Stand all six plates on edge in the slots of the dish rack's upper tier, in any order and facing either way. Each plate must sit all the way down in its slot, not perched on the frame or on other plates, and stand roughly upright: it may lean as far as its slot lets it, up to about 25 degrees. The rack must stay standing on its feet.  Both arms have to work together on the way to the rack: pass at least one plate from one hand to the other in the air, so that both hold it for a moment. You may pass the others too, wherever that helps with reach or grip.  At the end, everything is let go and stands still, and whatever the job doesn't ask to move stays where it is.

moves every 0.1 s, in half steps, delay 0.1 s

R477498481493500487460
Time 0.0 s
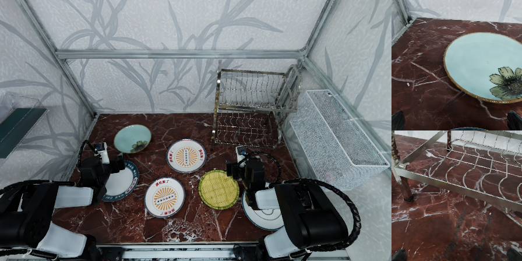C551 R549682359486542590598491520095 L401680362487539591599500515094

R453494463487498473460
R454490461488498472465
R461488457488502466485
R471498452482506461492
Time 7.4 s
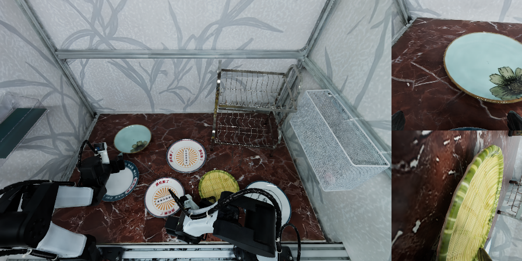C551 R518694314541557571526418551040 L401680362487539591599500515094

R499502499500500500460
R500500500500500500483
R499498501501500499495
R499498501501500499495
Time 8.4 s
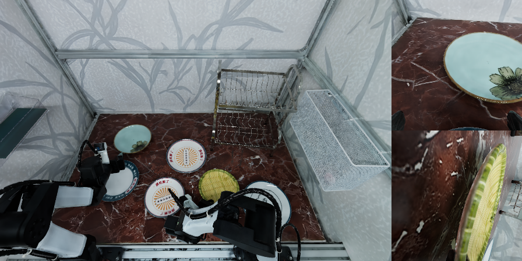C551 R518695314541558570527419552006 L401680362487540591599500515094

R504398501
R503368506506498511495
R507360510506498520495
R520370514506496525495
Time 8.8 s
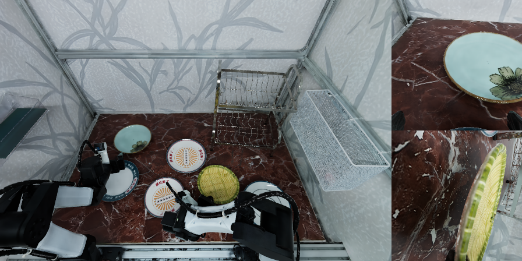C551 R516679314535561571535421550006 L401680362487540591599500515094

R522382521506494528495
R519388524508492532495
R513390527509492537495
R508390530511492541495
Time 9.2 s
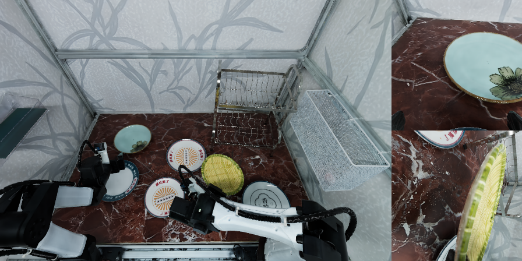C551 R520661317523564573549427548006 L401680362487540591599500515094

R505388532512490545495
R501386534515490548495
R496384535516488552495
R491380536518486553495
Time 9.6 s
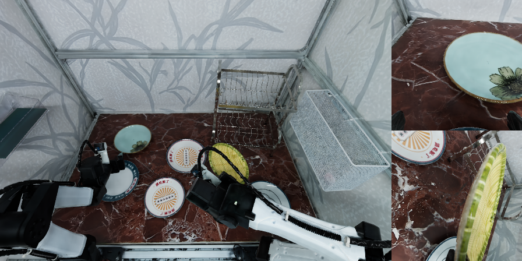C551 R525646321509565575563438546006 L401680362487540591599500515094

R489376534521486556495
R486372534524484556495
R486366534526484559495
R486362534531484560495
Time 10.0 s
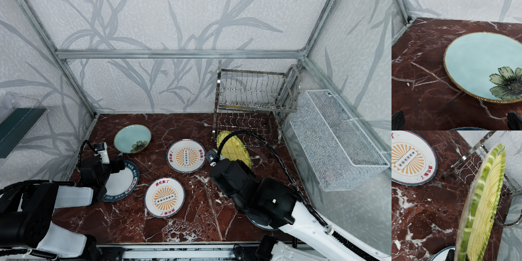C551 R530632324494563578575451545006 L401680362487540591599500515094

R484354534534482563495
R482348533538482564495
R481338531541480564495
R481332529544480564495
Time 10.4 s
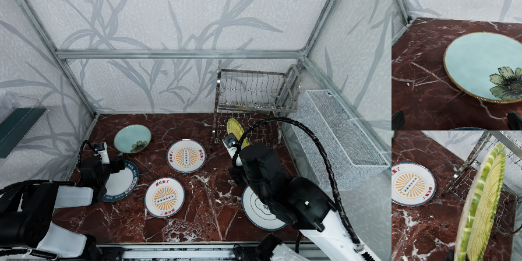C551 R534620328481555581585468542006 L401680362487540591599500515094

R475358523540480550495
R475352520545480552495
R481342520548480554495
R483352517545482546495
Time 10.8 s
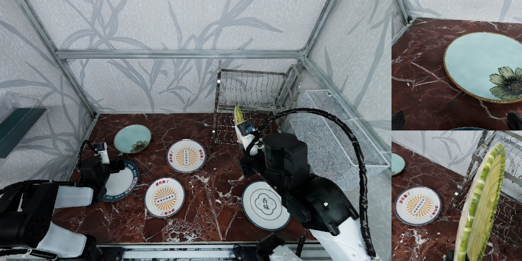C551 R535610330469547583589483543006 L401680362487540591599500515094

R488334519550484549495
R483326517553480551495
R480346514549482544495
R485336519552482544495
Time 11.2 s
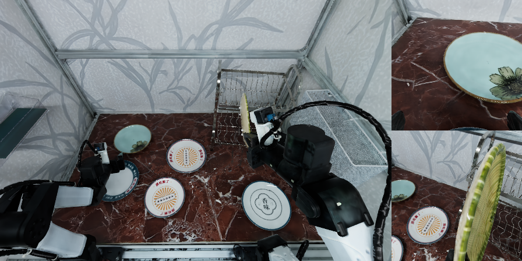C551 R539599333463534587591497541006 L401680362487540591599500515094

R479360510546482533495
R480374506546484525495
R482392499543486516495
R482402496540488511495
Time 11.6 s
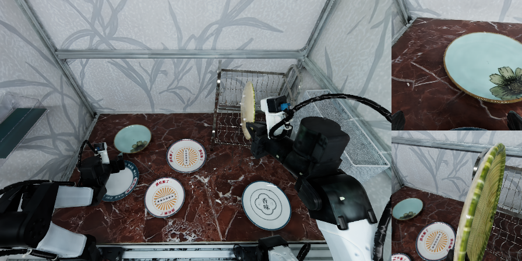C551 R537593335456526586590505544006 L401680362487540591599500515094

R486406497538490509495
R489408497538492509495
R491412497537494508495
R494424500534498505495
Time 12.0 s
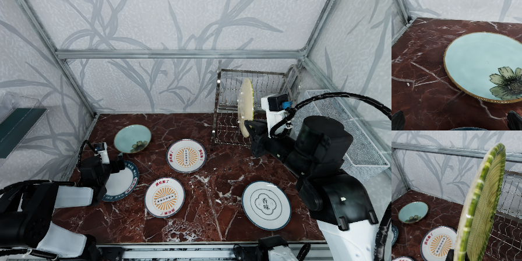C551 R535589334453521586588505547006 L401680362487540591599500515094

R499436501528500505495
R500450500523500502495
R501462501517502503495
R499474501513500501495
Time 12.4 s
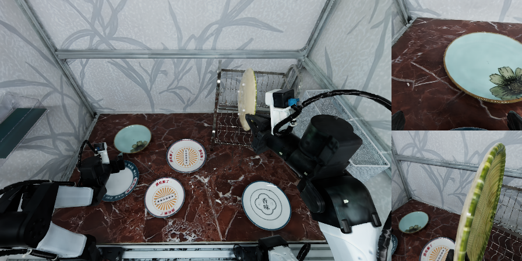C551 R535583334452512587588502548006 L401680362487540591599500515094

R501486501507500501495
R503496503
R500504503
R500508503
